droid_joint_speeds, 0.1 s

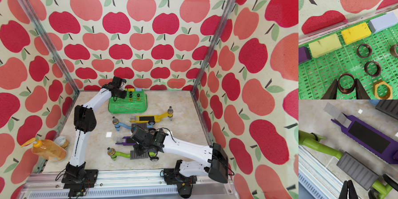R joints 65 68 53 -47 0 29, 120 -43 135, 19 42 -89, 60 -77 -23, 0. L joints -20 136 127 -44 1 0, 565 93 123, 55 -22 -80, -35 -94 2, 27. Camera -142 -90 879, 66 -3 -75, -2 -100 2

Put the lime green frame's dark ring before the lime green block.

[0.00, 0.00, 0.00, 0.00, 0.00, 0.00, 1.00, -0.01, 0.00, 0.00, 0.00, -0.01, 0.00, 0.81]
